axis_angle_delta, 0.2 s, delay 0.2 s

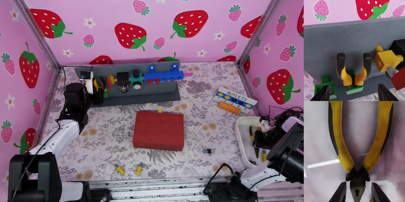R 188 -486 26, 4 0 -100, -24 -97 -1, 38. L 435 265 196, 90 -15 -42, -16 -99 0, 66. Camera -90 42 874, 55 -4 -84, -5 -100 1

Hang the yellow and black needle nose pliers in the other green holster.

right position: 0.2 0.2 -0.6; rotation: 0.52 -0.83 0.22 1.2; gripper: 3.8
left position: 0.0 0.0 0.0; gripper: 6.6
